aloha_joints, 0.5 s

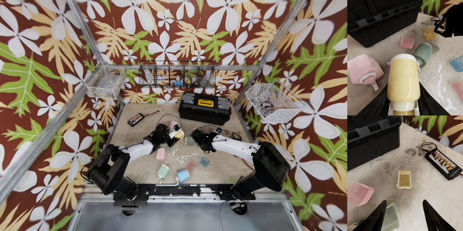R joints 40 95 56 -47 46 85, 293 -211 87, 49 -52 -70, -73 -69 0, 70. L joints -31 91 42 10 20 15, 320 39 95, 43 -68 -59, -84 -55 2, 46. Camera -44 63 795, 63 0 -78, 0 -100 0
[-0.546, 1.585, 0.733, 0.180, 0.349, 0.256, 0.50, 0.693, 1.650, 0.978, -0.822, 0.798, 1.488, 0.75]

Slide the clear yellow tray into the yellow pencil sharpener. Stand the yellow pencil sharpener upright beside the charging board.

[-0.546, 1.585, 0.733, 0.180, 0.349, 0.256, 0.00, 0.586, 1.730, 0.873, -0.524, 0.772, 1.330, 0.75]
